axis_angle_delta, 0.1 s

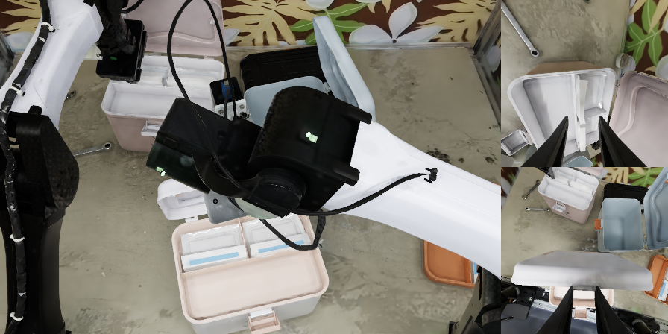R 194 17 296, 51 11 -85, 25 -97 3, 30. L 515 210 174, 35 -4 -93, 93 -12 36, 42. Camera -98 16 789, 54 -2 -84, -3 -100 0

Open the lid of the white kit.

right position: 0.5 1.0 -0.3; rotation: 0.71 -0.55 -0.45 1.1; gripper: 2.6
left position: 0.0 0.0 0.0; gripper: 4.2
